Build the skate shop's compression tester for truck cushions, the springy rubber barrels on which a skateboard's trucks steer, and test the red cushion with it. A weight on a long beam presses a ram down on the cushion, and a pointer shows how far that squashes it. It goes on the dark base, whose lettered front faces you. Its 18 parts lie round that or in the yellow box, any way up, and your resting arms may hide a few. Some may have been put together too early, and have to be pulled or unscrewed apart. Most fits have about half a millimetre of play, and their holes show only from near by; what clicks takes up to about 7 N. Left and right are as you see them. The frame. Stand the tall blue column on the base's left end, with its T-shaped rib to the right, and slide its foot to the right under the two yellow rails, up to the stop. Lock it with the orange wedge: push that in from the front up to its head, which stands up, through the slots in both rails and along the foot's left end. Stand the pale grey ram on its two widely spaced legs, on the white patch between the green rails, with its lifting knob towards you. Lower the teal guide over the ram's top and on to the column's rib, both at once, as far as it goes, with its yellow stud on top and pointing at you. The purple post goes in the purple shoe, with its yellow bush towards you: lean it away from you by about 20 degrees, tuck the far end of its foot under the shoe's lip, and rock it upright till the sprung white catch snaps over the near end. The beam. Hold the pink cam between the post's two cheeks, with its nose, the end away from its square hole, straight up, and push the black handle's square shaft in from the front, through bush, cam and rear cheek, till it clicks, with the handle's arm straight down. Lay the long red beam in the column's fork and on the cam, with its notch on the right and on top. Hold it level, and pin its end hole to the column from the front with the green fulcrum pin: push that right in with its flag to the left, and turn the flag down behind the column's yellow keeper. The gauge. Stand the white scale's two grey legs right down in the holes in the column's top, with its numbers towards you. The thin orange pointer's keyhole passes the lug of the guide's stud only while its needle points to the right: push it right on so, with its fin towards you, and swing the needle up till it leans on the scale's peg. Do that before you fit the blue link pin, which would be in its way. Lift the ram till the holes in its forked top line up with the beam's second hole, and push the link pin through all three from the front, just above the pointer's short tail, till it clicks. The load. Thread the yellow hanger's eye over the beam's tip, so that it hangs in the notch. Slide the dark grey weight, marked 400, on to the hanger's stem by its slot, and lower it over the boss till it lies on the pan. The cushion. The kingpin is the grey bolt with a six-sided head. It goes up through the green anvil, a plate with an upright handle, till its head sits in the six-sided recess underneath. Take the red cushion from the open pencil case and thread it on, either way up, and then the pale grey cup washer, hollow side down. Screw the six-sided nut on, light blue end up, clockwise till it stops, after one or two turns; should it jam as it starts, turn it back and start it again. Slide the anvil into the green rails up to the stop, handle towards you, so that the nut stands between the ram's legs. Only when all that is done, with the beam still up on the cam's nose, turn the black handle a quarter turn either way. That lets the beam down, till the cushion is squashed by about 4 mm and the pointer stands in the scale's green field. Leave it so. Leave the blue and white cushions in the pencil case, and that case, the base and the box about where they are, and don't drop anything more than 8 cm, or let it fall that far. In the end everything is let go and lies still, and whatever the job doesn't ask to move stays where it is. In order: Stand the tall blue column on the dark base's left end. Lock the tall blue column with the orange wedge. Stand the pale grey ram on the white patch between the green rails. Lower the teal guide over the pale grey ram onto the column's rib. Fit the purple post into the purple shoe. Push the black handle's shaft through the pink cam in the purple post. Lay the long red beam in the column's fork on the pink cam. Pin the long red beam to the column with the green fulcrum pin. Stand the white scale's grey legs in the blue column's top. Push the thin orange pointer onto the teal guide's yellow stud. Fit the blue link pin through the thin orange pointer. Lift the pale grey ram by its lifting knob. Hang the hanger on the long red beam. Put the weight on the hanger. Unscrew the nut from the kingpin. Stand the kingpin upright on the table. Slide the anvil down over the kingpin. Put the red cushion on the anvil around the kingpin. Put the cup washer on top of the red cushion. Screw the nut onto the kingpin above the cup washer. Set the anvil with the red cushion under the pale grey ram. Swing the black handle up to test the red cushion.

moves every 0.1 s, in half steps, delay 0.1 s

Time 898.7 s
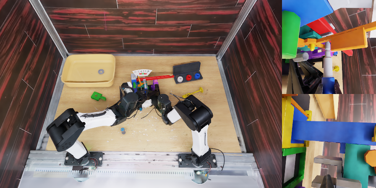C562 R503726380446517582492401515000 L505708365554533577548412504015

L499498501
L498496504
L498496504
L498496507
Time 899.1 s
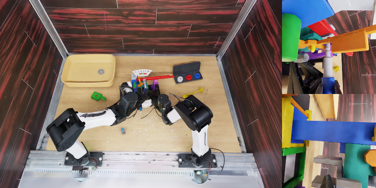C562 R503726380446517582492401515000 L504708365555533577548412504015

L500496506
L500496506
L500496506
L501494507
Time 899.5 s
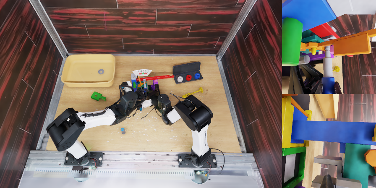C562 R503726380446517582492401515000 L504708366555533577548412504015

L501494507
L500494506
L500494503
L500494503
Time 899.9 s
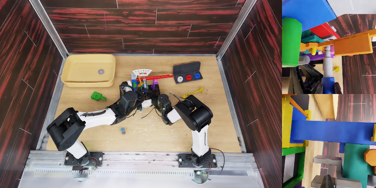C562 R503726380446517582493401515000 L504708366555533577548412504015

L500494503
L500494503
L500494503
L500494503
L500496503
L500496503
L500496503
L499496501
L499496501
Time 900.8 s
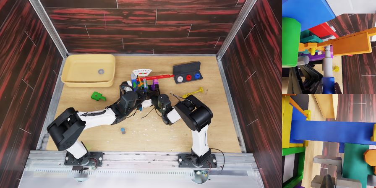C562 R503726380446517582493401515000 L504708366555533577548412503015

L499496501
hold
L500504497
L500506497
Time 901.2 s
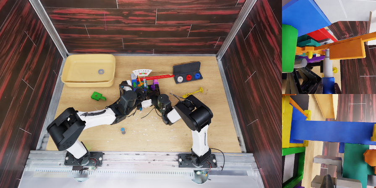C562 R503726380446517582493401515000 L504706367555531577546411503015

L500506497
L500506497
L500506497
L500506497
L500506497
L500506497
L500504497
L499504499
hold
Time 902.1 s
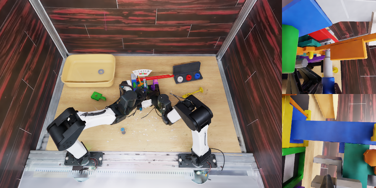C562 R503726380446517582493401515000 L504707367555532577547412503015

hold
L499502501
L500502503
L500502506
L500502508
L501502510
L500502511
L498504513
